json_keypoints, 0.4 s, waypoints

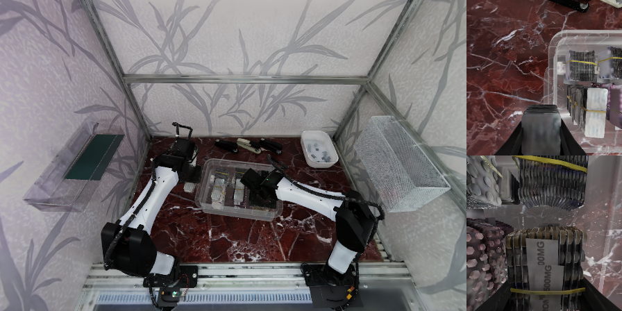R 268 -55 90, 28 -4 -96, -13 -99 0, 64. L 337 236 186, 43 -6 -90, -13 -99 0, 37. Camera -120 76 883, 63 -1 -77, -1 -100 1
{"right": {"points": [233.7, -50.4, 204.9, 273.5, -12.9, 90.1, 262.2, -96.5, 89.8]}, "left": {"points": [285.5, 242.7, 294.5, 333.3, 207.8, 186.4, 340.9, 264.1, 186.5]}}

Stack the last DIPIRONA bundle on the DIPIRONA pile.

{"right": {"points": [231.4, -52.6, 217.9, 271.7, -8.0, 102.4, 258.0, -108.2, 103.2]}, "left": {"points": [285.6, 230.2, 294.8, 334.2, 202.8, 186.4, 339.1, 245.9, 186.4]}}
